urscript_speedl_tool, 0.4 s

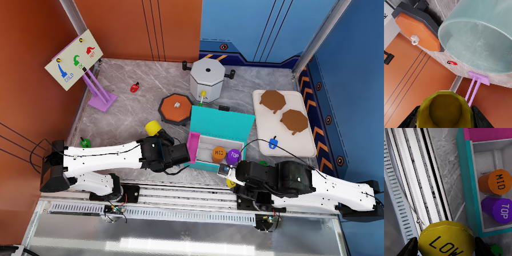R 168 735 173, -37 90 21, 32 -9 94, 58. L -118 728 345, -14 59 79, -72 49 -49, 56. Camera 913, 2 89 46, 100 -2 0

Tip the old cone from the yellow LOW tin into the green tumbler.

speedl(in_tool([0.000, 0.000, 0.000, 0.00, 0.00, 0.00]), a=5) # right
rq_move(103) # right
speedl(in_tool([-0.018, -0.034, -0.027, -0.23, 0.55, -0.43]), a=5) # left
rq_move(118) # left
